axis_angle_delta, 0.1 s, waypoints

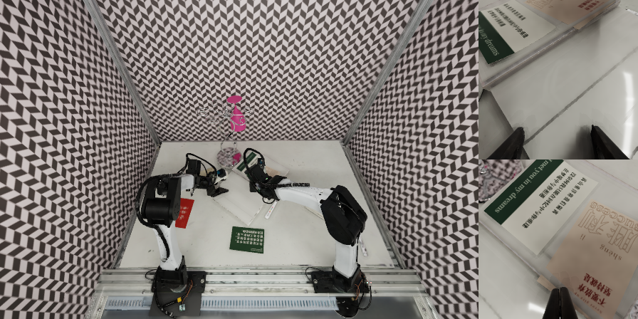R 398 -19 85, 66 4 -75, 3 -100 -3, 0. L 410 149 37, 24 -80 -56, -97 -24 -9, 63. Camera -108 61 881, 63 1 -78, 0 -100 -1

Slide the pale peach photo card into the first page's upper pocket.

right position: -1.1 -0.6 -3.7; rotation: -0.45 0.89 0.01 5.2
left position: -0.5 0.2 -1.5; rotation: 0.80 0.57 0.20 3.4; gripper: 6.5
